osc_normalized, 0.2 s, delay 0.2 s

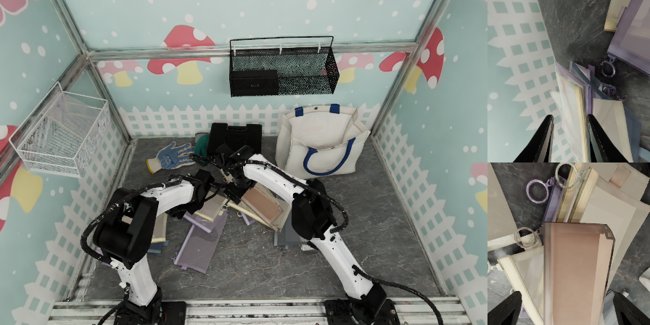R 398 28 72, 27 -8 -96, 71 -66 25, 91. L 327 320 96, 29 78 -56, -25 -51 -83, 30. Camera -150 27 886, 64 0 -77, -1 -100 -1

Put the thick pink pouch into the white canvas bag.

[0.014, -0.005, -0.037, -0.002, -0.004, 0.002, -0.98, 0.000, 0.000, 0.000, 0.000, 0.000, 0.000, 0.34]
